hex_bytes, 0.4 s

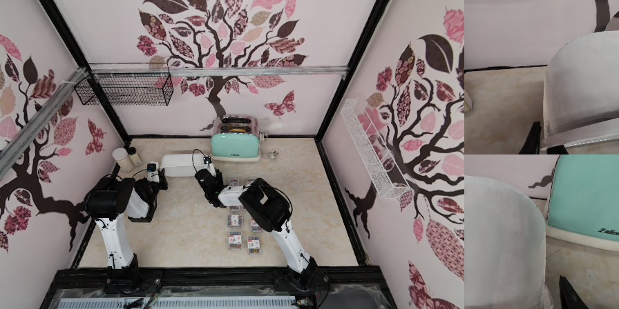R -108 814 578, -11 41 91, 99 -7 15, 34. L -346 816 579, 10 16 98, 99 4 -10, 5. Camera 899, -1 77 64, 100 1 0

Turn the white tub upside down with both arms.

7F37FD81C80180C806FFF800800800800800800FFF
